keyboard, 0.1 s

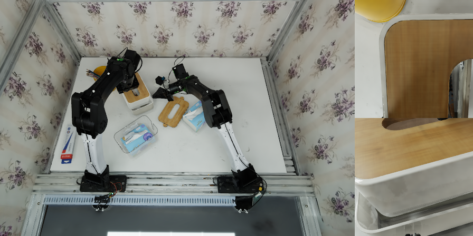R -124 916 604, -92 35 -20, -20 4 98, 0. L -259 846 601, -26 94 24, 87 12 47, 44. Camera 965, 0 89 46, 100 1 0

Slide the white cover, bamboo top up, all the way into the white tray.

L> d3 s1 x44
